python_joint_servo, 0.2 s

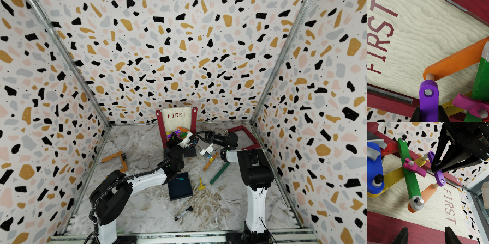R joints 5 126 68 81 -68 -100, 463 -102 220, 25 96 15, -55 2 84, 39. L joints -47 112 68 41 -53 61, 449 24 238, 99 11 -3, 2 -45 -89, 16. Camera -43 -27 865, 68 0 -73, -2 -100 -2
right.servo_j([0.094, 2.190, 1.183, 1.415, -1.181, -1.753])
right.gripper.move(0.039)
left.servo_j([-0.817, 1.956, 1.194, 0.714, -0.924, 1.071])
left.gripper.move(0.016)

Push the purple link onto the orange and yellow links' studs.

right.gripper.move(0.040)
left.servo_j([-0.816, 1.958, 1.183, 0.703, -0.932, 1.078])
left.gripper.move(0.000)
